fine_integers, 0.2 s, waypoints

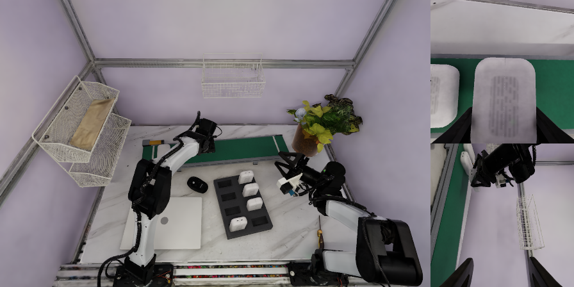R 344 -192 230, 63 78 -1, 1 0 100, 61. L 498 110 119, 58 2 -82, 9 -99 4, 60. Camera -119 70 887, 64 -2 -77, -2 -100 1
34377,-19209,22972,6605,18366,18268,6074,49794,10971,11875,29794,1592,9509,5996

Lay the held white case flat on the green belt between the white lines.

34363,-19229,22955,6644,18382,18299,5966,49744,12063,11005,30298,1779,9525,4480
